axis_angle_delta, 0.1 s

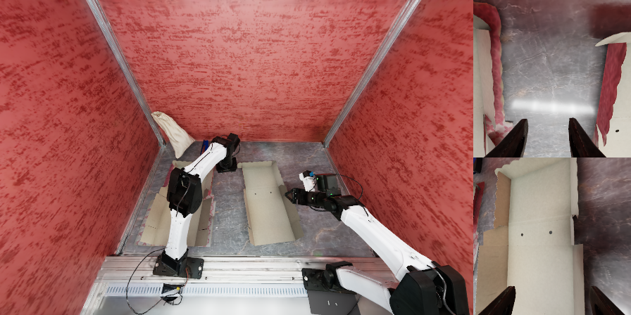R 302 -179 123, 45 46 -77, 17 -88 -43, 72. L 428 149 103, 15 2 -99, 18 -98 1, 40. Camera -43 67 800, 63 4 -77, 8 -100 1

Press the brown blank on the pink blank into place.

right position: 1.1 3.1 2.2; rotation: 0.70 0.04 -0.71 1.2; gripper: 7.6
left position: -0.3 4.2 1.6; rotation: 0.85 -0.04 -0.53 4.0; gripper: 4.0
